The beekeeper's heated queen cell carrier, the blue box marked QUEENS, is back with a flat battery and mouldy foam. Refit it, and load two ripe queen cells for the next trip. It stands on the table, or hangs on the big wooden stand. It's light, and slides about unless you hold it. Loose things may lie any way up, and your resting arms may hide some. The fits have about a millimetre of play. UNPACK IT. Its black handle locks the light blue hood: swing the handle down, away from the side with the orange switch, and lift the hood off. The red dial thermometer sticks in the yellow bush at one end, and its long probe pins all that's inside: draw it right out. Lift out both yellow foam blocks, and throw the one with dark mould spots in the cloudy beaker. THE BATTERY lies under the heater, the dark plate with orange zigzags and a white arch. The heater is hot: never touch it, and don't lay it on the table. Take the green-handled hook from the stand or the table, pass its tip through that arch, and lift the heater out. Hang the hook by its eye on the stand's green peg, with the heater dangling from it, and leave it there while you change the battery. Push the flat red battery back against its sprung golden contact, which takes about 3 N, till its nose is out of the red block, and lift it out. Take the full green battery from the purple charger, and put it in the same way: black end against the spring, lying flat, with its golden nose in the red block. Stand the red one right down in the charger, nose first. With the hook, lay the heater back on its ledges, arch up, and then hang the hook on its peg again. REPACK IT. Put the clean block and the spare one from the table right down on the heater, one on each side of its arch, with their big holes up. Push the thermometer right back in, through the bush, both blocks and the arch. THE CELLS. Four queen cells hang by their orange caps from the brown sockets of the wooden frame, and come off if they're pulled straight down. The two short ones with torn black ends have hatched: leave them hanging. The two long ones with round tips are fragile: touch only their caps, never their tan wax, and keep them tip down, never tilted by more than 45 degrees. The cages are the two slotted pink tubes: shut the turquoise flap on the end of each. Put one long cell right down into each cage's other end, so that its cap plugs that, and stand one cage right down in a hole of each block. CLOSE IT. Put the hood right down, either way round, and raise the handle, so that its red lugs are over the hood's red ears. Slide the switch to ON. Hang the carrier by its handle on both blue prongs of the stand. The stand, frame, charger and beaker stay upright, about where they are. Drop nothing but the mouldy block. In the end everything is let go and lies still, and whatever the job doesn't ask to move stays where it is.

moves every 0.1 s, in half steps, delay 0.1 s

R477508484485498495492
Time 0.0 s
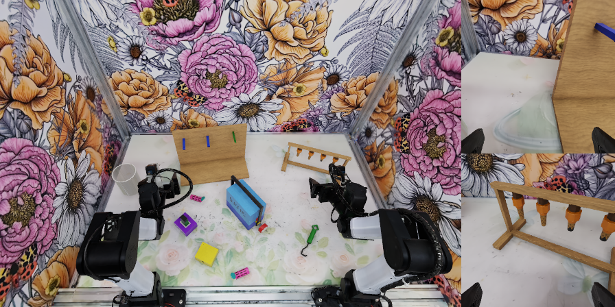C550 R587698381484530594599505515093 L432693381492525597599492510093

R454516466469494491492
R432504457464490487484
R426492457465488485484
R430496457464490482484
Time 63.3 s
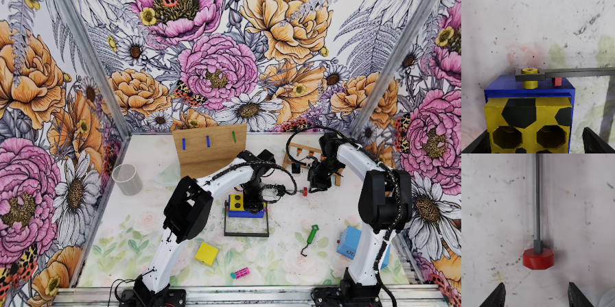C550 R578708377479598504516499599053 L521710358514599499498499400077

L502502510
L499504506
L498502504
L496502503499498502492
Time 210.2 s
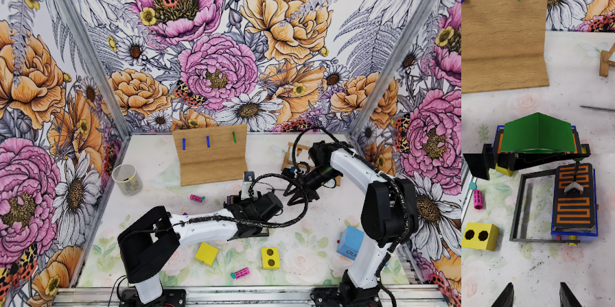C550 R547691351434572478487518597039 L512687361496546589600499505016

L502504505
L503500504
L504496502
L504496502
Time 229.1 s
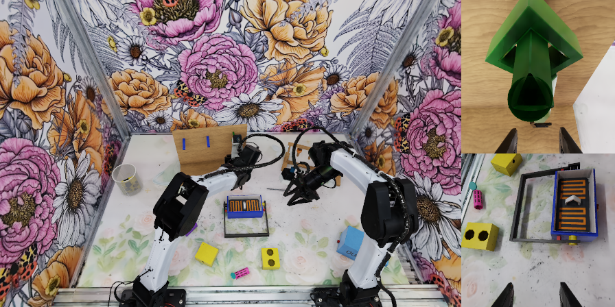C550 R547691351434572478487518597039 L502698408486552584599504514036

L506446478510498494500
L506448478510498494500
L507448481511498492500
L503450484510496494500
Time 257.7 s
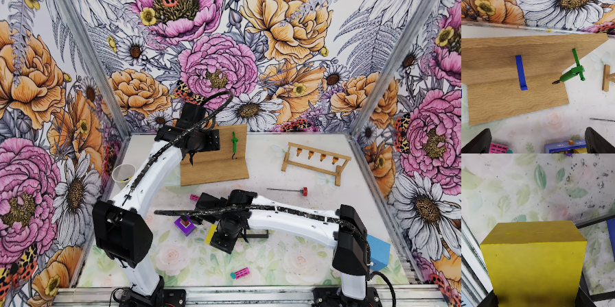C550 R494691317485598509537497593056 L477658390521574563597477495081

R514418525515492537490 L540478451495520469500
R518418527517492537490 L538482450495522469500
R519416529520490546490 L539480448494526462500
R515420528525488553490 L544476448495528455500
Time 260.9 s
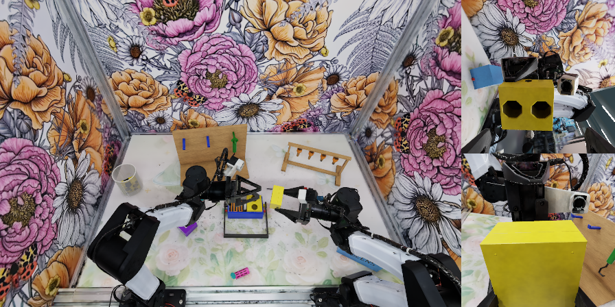C550 R534669340404503526525476594056 L520661342600497492495403475081

R499488502 L503506486
R499492502 L498504490
R499496502 L497506492
L497506492
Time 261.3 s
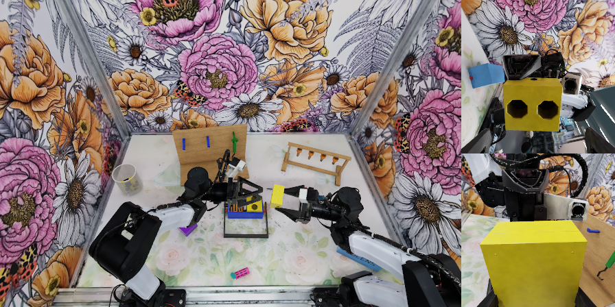C550 R534668340403501526525475594056 L521661341600496492494403476081

L497506492
L497504492
L498500495
L499498497
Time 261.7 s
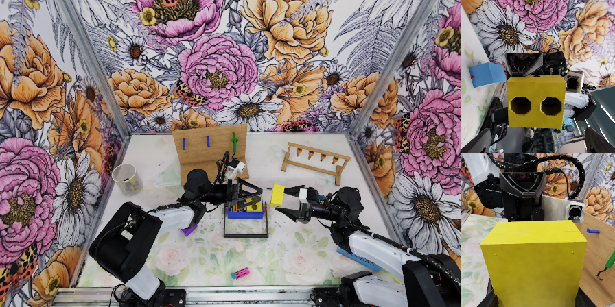C550 R534668340403501526525475594056 L521662340600496492494403476081

L501496498
hold
hold
hold
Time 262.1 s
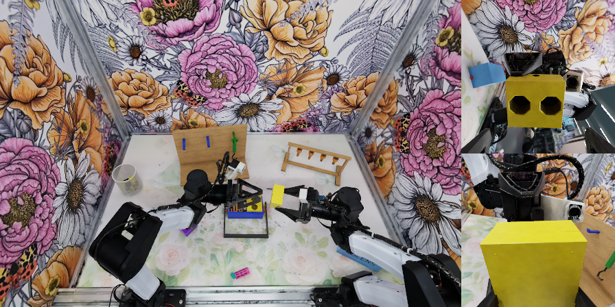C550 R534668340403501526525475594056 L521662340600496492494403475081

L516500503503500499500
L531500504504500497500
L535500506
L535496511505498498500
L530490512508498497500
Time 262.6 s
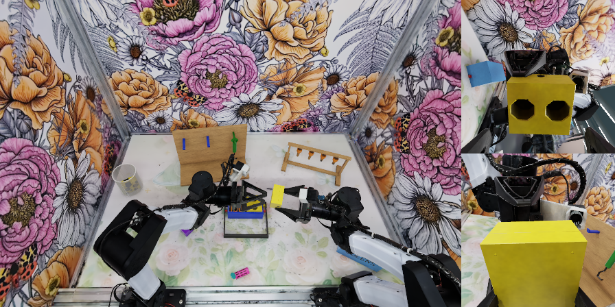C550 R534668340403501526525475594056 L525664339600496491494403476081

L529488510508498497500
L527494509505500498500
L520498510
L518496509
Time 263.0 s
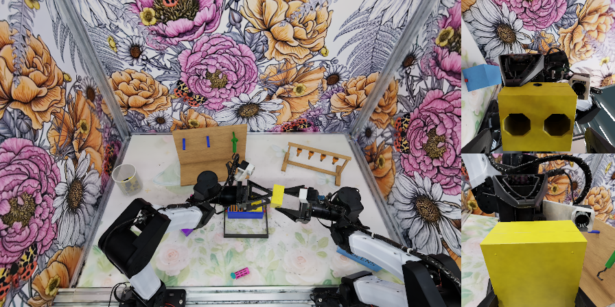C550 R534668340403501526525475594056 L529663339599495491493404475081

L519494507
L522492504505500498500
L518494504
L512496508
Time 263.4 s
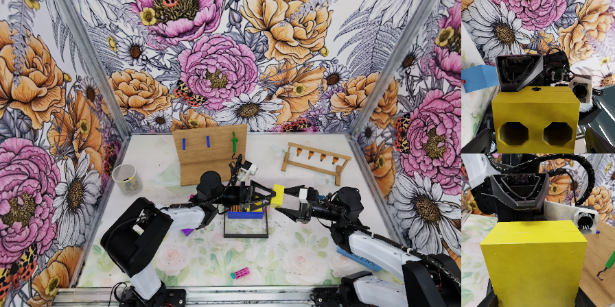C550 R534668340403501526525475594056 L531662338599495490492404474081

L506498510
L506498510
L506498510
L506498510
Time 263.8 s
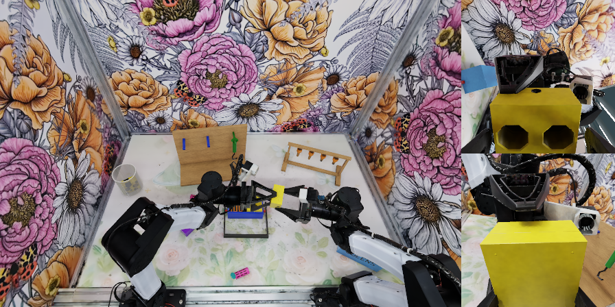C550 R534668340403501526525475594056 L531662338599495490492404474081

L505498507
L503500504502500501492
L501502503502500501492
L500502500499502502484
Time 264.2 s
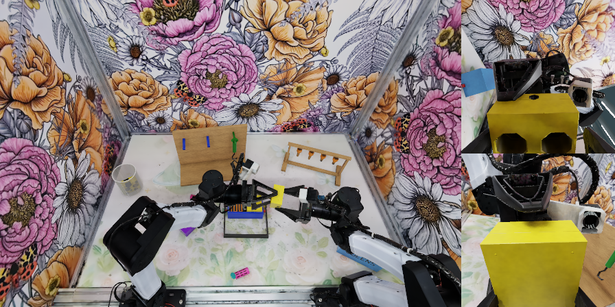C550 R534668340403501526525475594056 L532662339599494491492404472076

L500502500499502502484
L500500500499502502484
L498498499500502500484
L499498497500502500492
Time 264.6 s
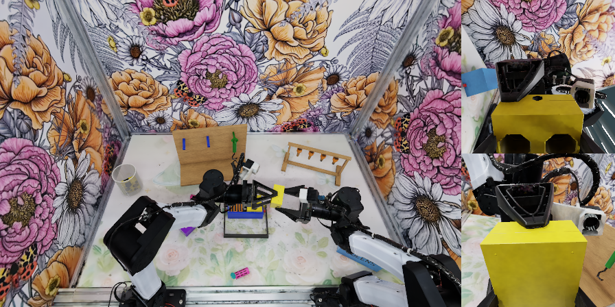C550 R534668340403501526525475594056 L532662339599495491493404472062

L499500497500500500492
L499498497500500500492
hold
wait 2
R500500500500500500515
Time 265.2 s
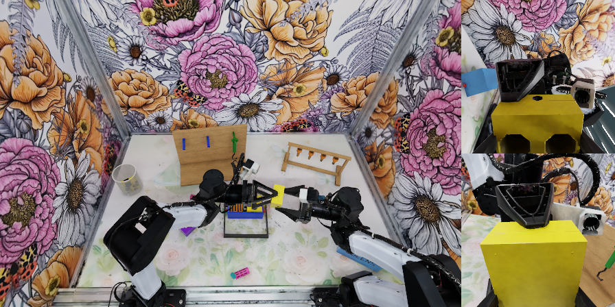C550 R534668340403501526525475594056 L532662339599495491493404472062

R500500500500500500515
R502500501500500500511
hold
L498496499
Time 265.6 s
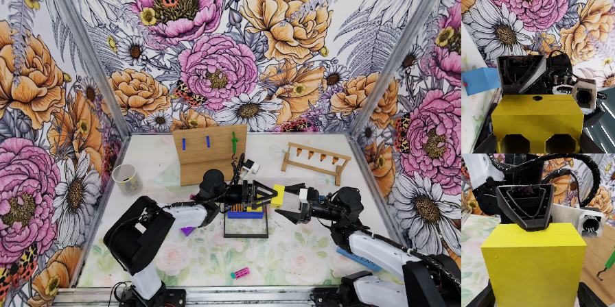C550 R534668340403501526525475594069 L532662339599496491493404473062

L498496499
R518502486498494499500 L499496497
R535506475496490498500 L499496497
R552504476498494499500 L499496497
R555506478500498500500 L498496499
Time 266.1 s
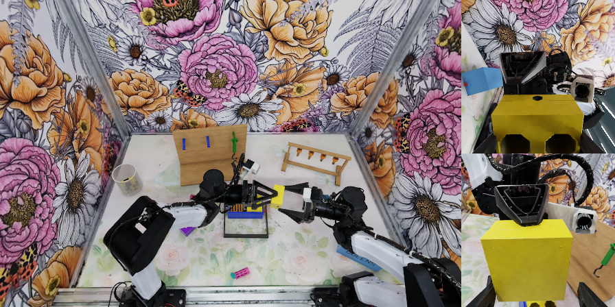C550 R538667340404501527526474593069 L532662339599496491493404473062

R537512480 L490522497511508510490
R516514481496496500500 L481550497518516522490
R502510483496494500500 L475558501525522530490
R498512486496496500500 L468552511528524534490
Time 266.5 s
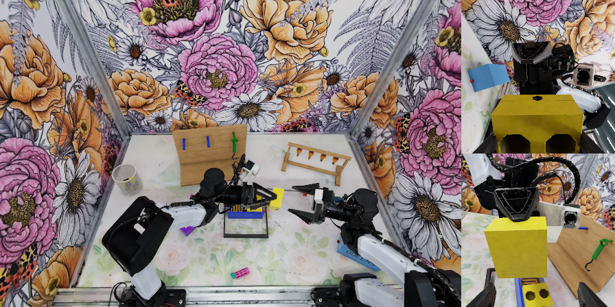C550 R544666339404500528527473592069 L531666339599501487497405468062

R497512487496496500500 L466544510530526535490
R499510488496496500500 L462546504527528536490
R500508491 L456554494525530539490
R500504496 L451564487522530542490
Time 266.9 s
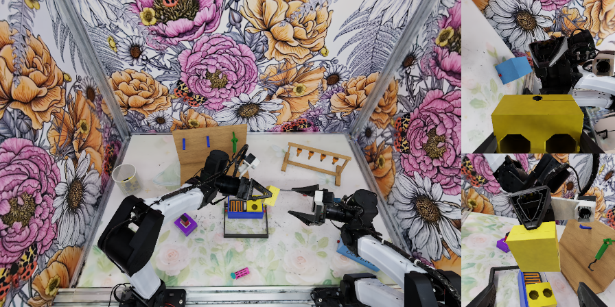C550 R544667338404501527526474593069 L528668344596519481507414449062

R499502497 L452572490518530545490
L450580493515530546490
L450578498515528546490
L450572498518528545490
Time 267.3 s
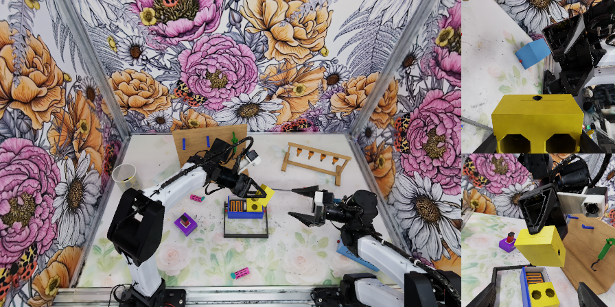C550 R544668338403501526525474593069 L523671347589539475513427433062

L451566500518528545490
L452562503521526544490
L454562504521526544490
L454562504521526544490
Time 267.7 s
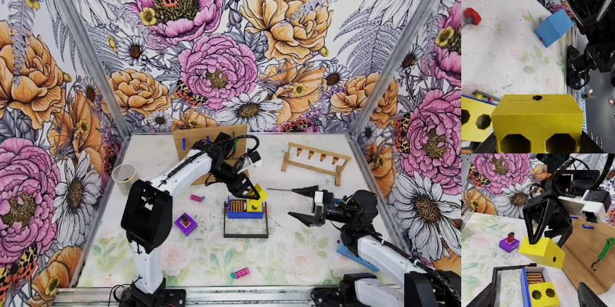C550 R544668338403501526525475593069 L519677350577558473515443419062

L454560507521524544490
L455560509521524544490
L455560509519524543490
L455560514521522544490
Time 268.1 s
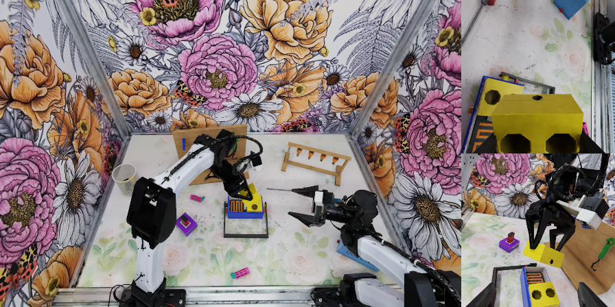C550 R544668338403501526525475593069 L513682354563575478515462409062

L456560512521522544490
L459558511521524544490
L466552515521522539490
L473550518521520535490
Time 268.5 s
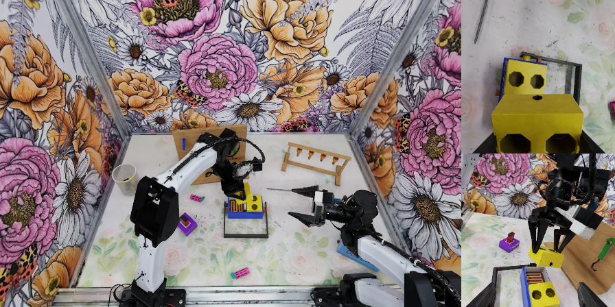C550 R544668338403501526525475593069 L509688358547587487510480402062

L479542510512514526490
L484542501504508520490
L486544493495504515490
L487548487490502515490
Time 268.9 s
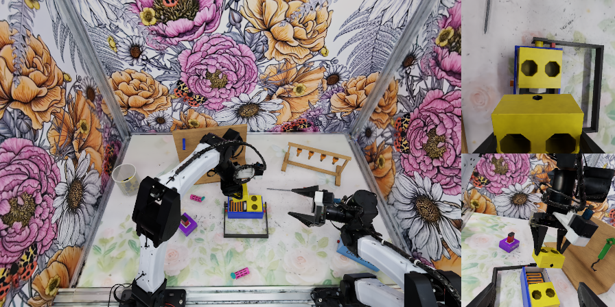C550 R544668338403501526525475593069 L507690361537593494504492400062

L487550480487502513490
L488550479487502513490
L487550476485502513490
L489546477486502511490
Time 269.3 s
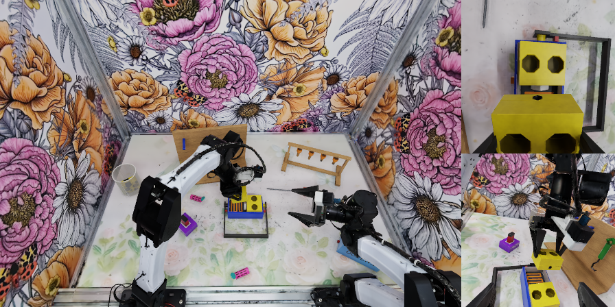C550 R544668338403501526525475593069 L506693361535594495503493400062

L490540479486500511490
L492536480487500509490
L494532481487500509490
L494532481485500508490
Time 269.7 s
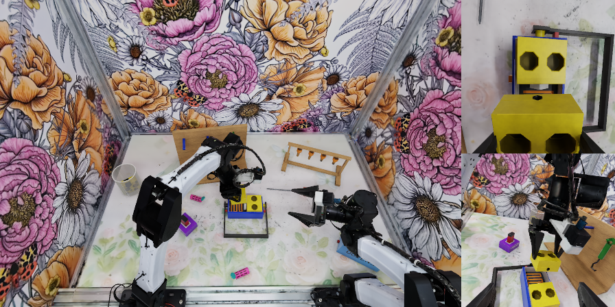C550 R544668338403501526525475593069 L505694361534594495503494400062

L492530480485500508490
L492530480485500508490
L494526481488500507490
L495518484490500506490
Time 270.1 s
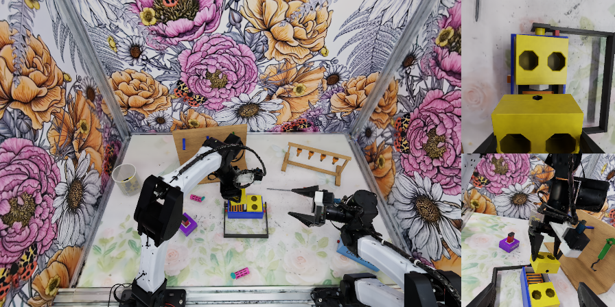C550 R544668338403501526525475593069 L505696360532594493503492400062

L495508487494500504490
L496502494
L497500496
hold
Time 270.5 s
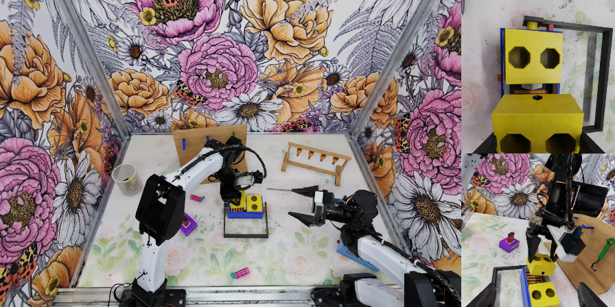C550 R544668338403501526525475593069 L505698358531595490502489401062

hold
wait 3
L499514502500504500490
L498530504502508501490
L500528504502508501490
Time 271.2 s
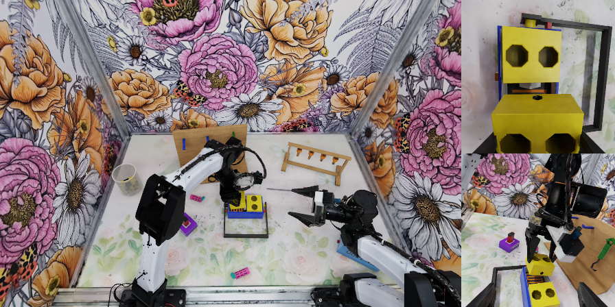C550 R544668338403501526525475593069 L504699358530595489502487401062

L501520507502506501490
L504508511505504498490
L504500511505504498490
L505506513505504498490
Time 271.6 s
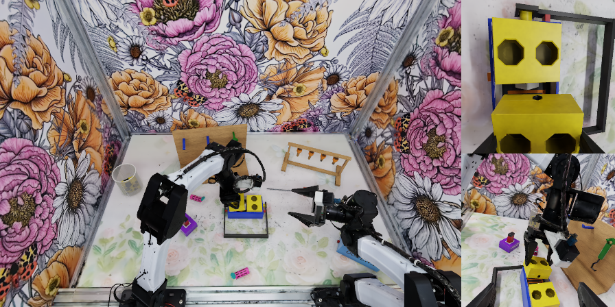C550 R544668338403501526525475593069 L504702357529595487501486401062

L505512513506504496490
L504518511
L502524505503502499490
L502516505
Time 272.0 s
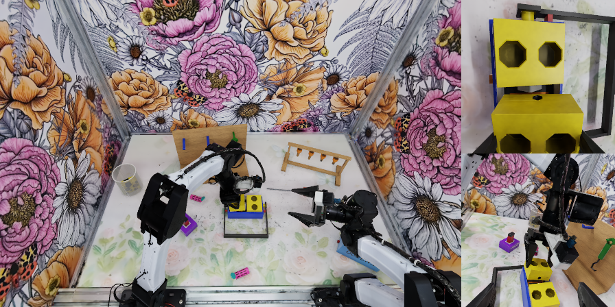C550 R544668338403501526525475593069 L504704358529595488499488401062

L502508505
L496506512
L491504513
L488504514
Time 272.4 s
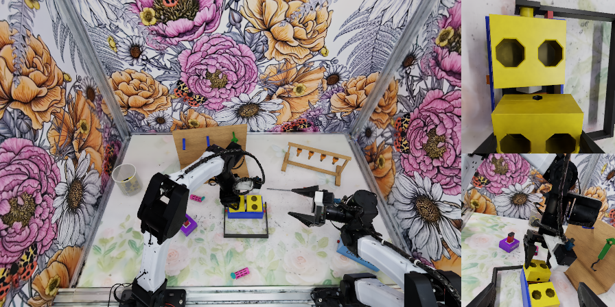C550 R544668338403501526525475593069 L504705358529595488499488401062

L490504515
L488502519501498498490
L489500522
L491498518
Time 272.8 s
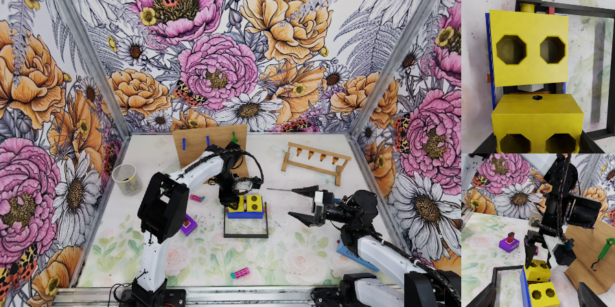C550 R544668338403501526525475593069 L503705358529595488498488401062

L491498518
L494504522510496507490
L495510524516496512490
L496516522521494517490
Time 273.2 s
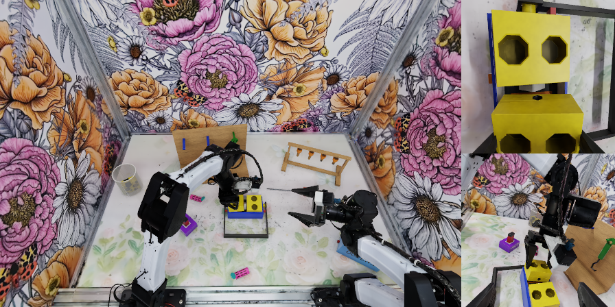C550 R544668338403501526525475593069 L503706359529595488498488401062

L494522517523494520490
L494518508520494519490
L495508506517494515490
L496500503514496512490
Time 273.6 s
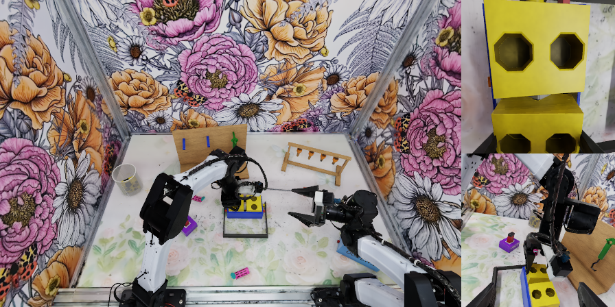C550 R544668338403501526525475593069 L504710359522598495498495400062

L496500498511496510490
L498502495509498509490
L498500495506498505490
L497500496
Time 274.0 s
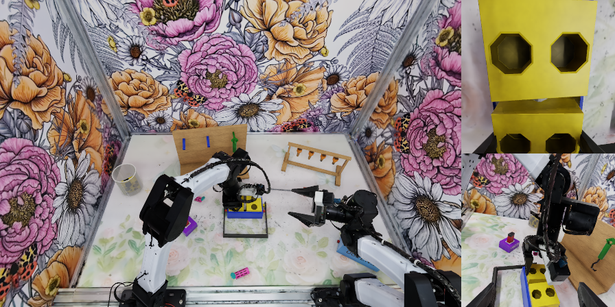C550 R544668338403501526525475593069 L504710359517598500499500400062

L498500495
L498500495
L498500495
L496500494
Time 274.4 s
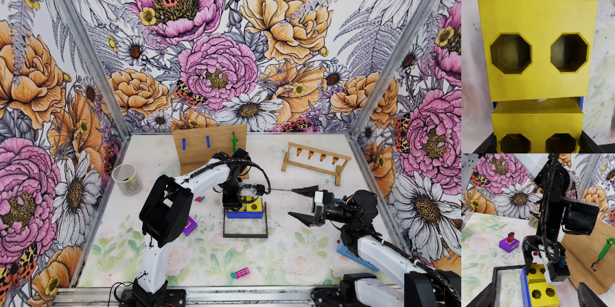C550 R544668338403501526525475593069 L504710359517599501499501400062

L497500496
L497500496
L497500496
L497500496
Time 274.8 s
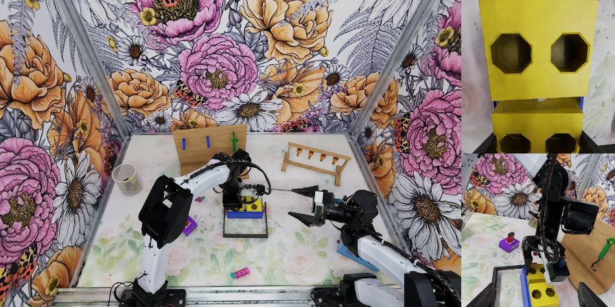C550 R544668338403501526525475593069 L504710359517599502499502400062

L497500496
L497500496
L497500496
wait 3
R510528507495502487492 L499502497497500501514
R518556513490502471492 L497500496497500501511
R529562523482502460487 L490478488495500506508
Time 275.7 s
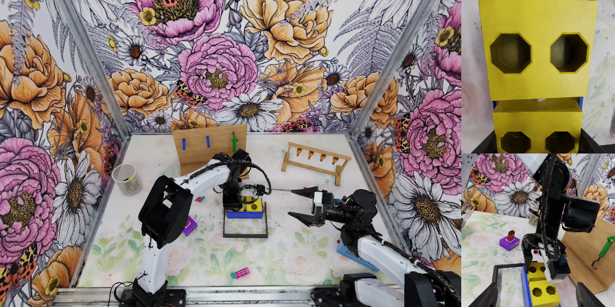C550 R544669338404504526525475594065 L503710359516599502500502400069

R537562525475502452491 L487452487493500510500
R544572528469502449495 L496428498498500508500
R549580531466504443500 L513412515506500501500
R552580530465504440500 L515434519508500497500
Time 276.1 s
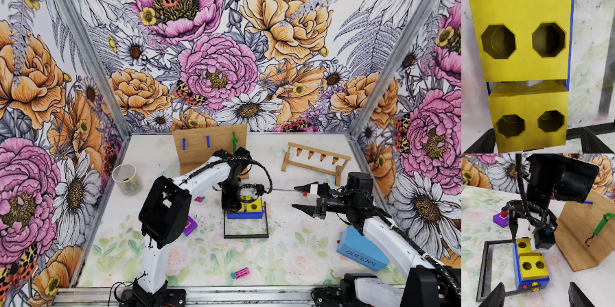C550 R549674346407524529523475594054 L502705357512599498500498400073

R551574523468502442500 L513460515506500496500
R549570518469500445500 L505480512
R550566520471502446500 L506484514506500496500
R548562524473502446500 L511484519507500495500
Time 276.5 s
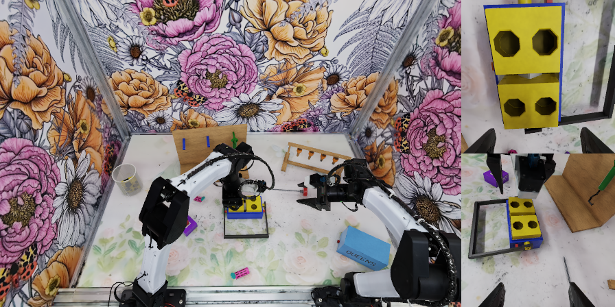C550 R557684354418551527520481596054 L502700356510599498500498400073

R548558526473502446500 L514484522510500494500
R548556528472502448500 L514484520508500493500
R550554529472502448500 L510490516507500495500
R549552527472502448500 L505496512
